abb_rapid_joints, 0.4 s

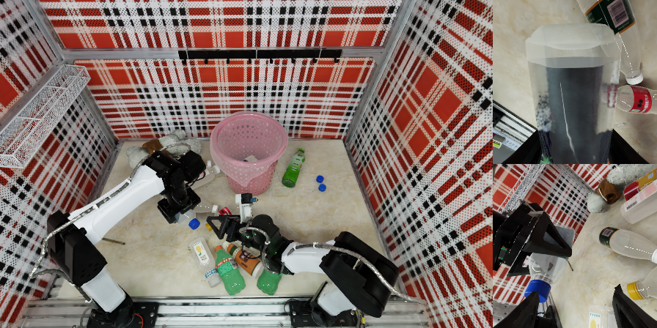R joints 49 84 23 53 -11 51, 238 22 166, 50 86 -14, 46 -39 -80, 71. L joints -36 98 92 -84 -4 -80, 257 131 172, 3 6 -100, 69 -73 -2, 59. Camera -122 -72 878, 64 0 -77, -1 -100 0
T_ROB_R: MoveAbsJ [49.0,83.7,22.7,52.8,-10.9,51.3], vmax, fine, tool0;
T_ROB_R: g_MoveTo 71.4;
T_ROB_L: MoveAbsJ [-36.5,97.9,92.5,-84.4,-3.8,-79.7], vmax, fine, tool0;
T_ROB_L: g_MoveTo 59.1;

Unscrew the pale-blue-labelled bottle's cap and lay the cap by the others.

T_ROB_R: MoveAbsJ [50.5,88.8,24.6,62.9,-14.1,54.8], vmax, fine, tool0;
T_ROB_R: g_MoveTo 71.9;
T_ROB_L: MoveAbsJ [-35.4,101.2,97.9,-87.6,-7.8,-100.2], vmax, fine, tool0;
T_ROB_L: g_MoveTo 18.9;
